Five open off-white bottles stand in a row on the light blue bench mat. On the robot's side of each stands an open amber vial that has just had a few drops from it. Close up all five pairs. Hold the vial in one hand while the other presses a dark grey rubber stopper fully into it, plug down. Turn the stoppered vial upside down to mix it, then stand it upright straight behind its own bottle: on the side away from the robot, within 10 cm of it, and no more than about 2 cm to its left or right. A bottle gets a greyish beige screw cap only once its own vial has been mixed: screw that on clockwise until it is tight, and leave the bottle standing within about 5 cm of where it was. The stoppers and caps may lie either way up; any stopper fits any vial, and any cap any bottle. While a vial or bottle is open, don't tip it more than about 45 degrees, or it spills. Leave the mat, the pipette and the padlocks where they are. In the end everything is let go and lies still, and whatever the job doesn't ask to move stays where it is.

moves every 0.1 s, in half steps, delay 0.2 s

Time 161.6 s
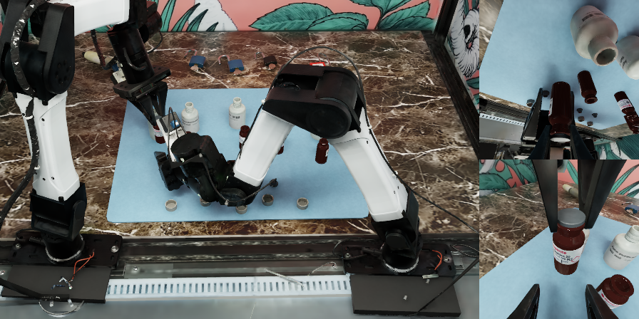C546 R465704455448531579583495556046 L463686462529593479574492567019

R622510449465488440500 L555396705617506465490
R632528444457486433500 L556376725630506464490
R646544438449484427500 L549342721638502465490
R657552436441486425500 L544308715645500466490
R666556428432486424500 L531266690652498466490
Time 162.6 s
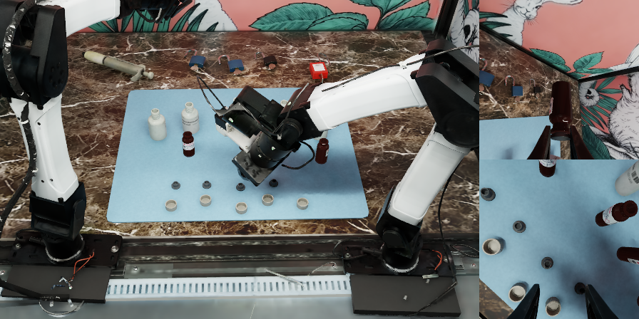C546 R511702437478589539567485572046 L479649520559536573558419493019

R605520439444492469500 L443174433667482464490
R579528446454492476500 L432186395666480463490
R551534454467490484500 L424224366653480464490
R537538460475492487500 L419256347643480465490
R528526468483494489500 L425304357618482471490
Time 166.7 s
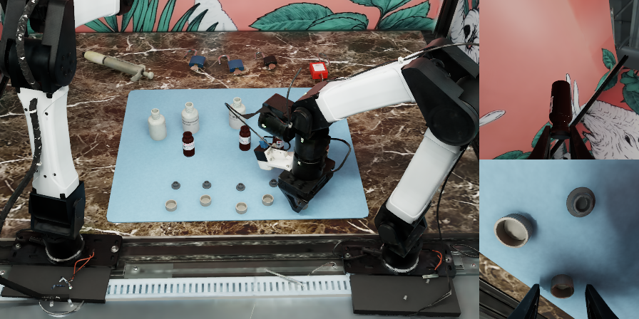C546 R534715426500600500563500577046 L472611534551471581550433445019

L497758517369500512490
L485750471367496513490
L477742438367494513490
L469724395364492513490
L464706366361490514490
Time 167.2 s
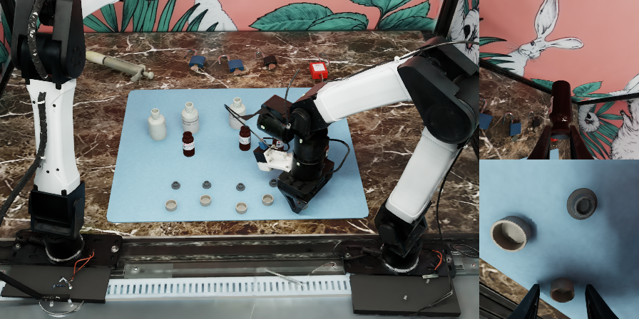C546 R534716426501600499563500577046 L471653540550542576558419507019

L458676327356486515490
L453650295350484516490
L455612301364482516490
L460580321380482514490
L471574356403486512490
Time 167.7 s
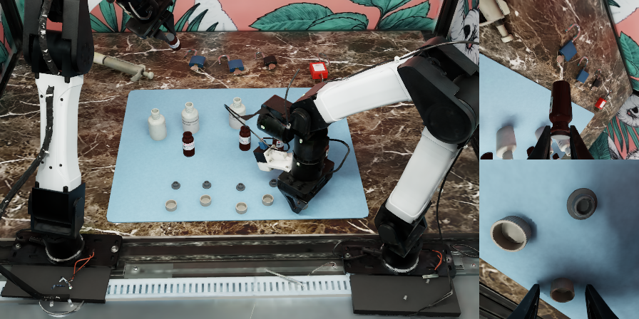C546 R534716426501600499563500577046 L464681516539588526561454565019

L480578383418488510490
L486588413436492507490
L492594438451494507490
L495590452462494504490
L497580463470496502490
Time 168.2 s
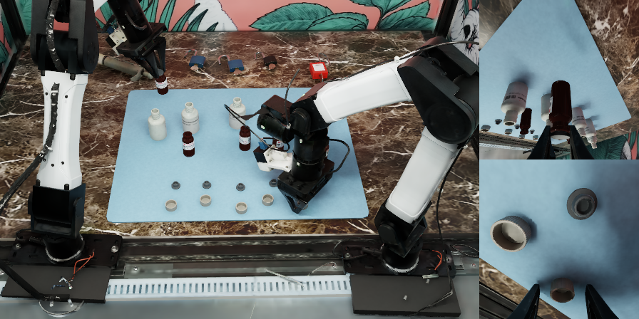C546 R534716426501600499563500577046 L459690498532594489559489580019

L498560473477496502490
L500546478480496502490
L501540477480496502490
L498540473478496500490
L499540471477496502490
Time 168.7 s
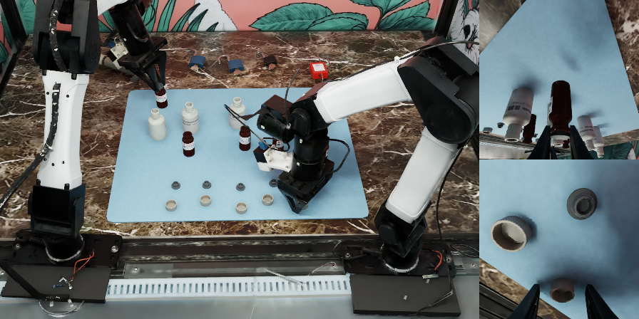C546 R534716426501600499563500577046 L459696496531594485558494581019

L498540470477496502490
L498534473480498502490
L500520478484498499490
L500506486490498501490
L499498490
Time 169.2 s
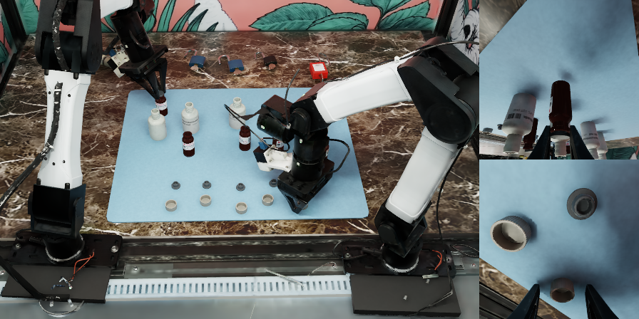C546 R534716426501600499563500577046 L459701494531593480557499582019

L498496492
L500496496
hold
hold
hold
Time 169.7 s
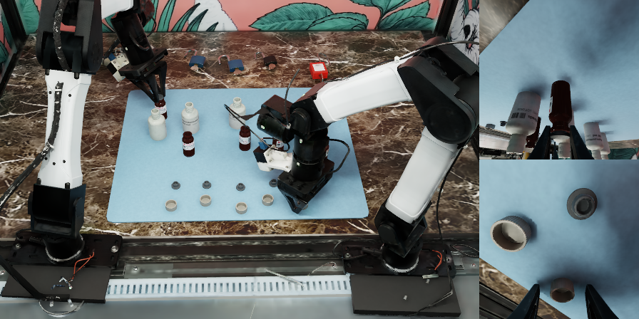C546 R534716426501600499563500577046 L459701493531592476556502583019

hold
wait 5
R500500500500500500460 L499500502
R503500499500500500460 L497504501
R482470503500498512475 L498506499
R462438504500496526480 L498508499
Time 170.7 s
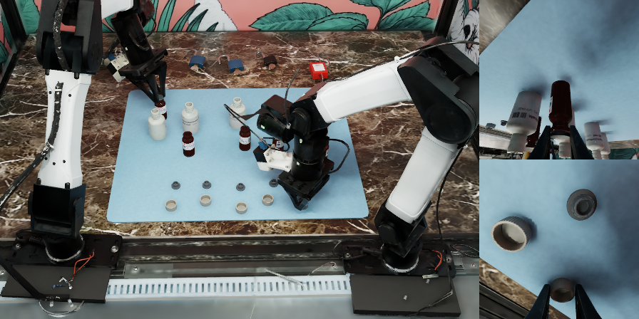C546 R534715426501600499563500577023 L459701492531592476556503583019

R444414521510486556480 L498508499
R437404536519476583480 L499506502
R443408549532464596490 L499506502503502499517
R442416553542454602490 L499506502503502499517
R439416556560442600490 L508478517511502493515
